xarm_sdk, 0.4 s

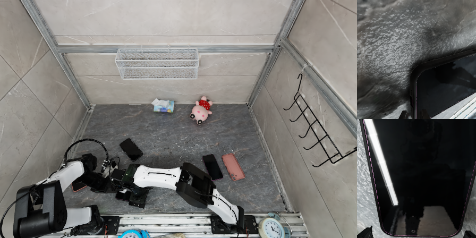R 119 107 30, -1 -1 -100, 98 -20 -1, 78. L 143 255 28, -11 -49 -86, -16 -85 51, 13. Camera -117 -57 888, 64 -1 -77, -1 -100 0
right.set_servo_cartesian([118.8, 106.6, 29.8, -179.5, 0.9, 78.6])
right.set_gripper_position(729)
left.set_servo_cartesian([143.4, 254.5, 27.8, 149.7, 0.7, -10.9])
left.set_gripper_position(120)

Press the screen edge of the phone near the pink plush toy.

right.set_servo_cartesian([121.4, 107.1, 29.0, -179.5, 0.8, 79.6])
right.set_gripper_position(666)
left.set_servo_cartesian([146.1, 250.5, 22.0, 149.7, 0.6, -10.8])
left.set_gripper_position(121)
